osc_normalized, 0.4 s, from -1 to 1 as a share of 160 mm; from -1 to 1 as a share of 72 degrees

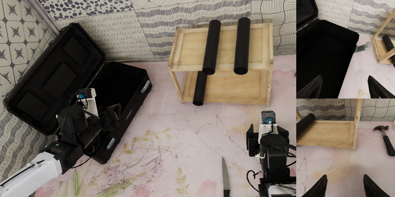R 391 -245 74, 91 11 -41, 10 -99 -3, 63. L 396 242 170, 88 -6 -48, 3 -98 18, 76. Camera 0 -205 866, 50 36 -79, 19 -93 -30

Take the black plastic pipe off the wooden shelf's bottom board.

[0.079, 0.567, 0.011, -0.017, 0.009, -0.033, -0.33, -0.106, -0.134, 0.036, 0.068, 0.022, -0.296, -0.61]
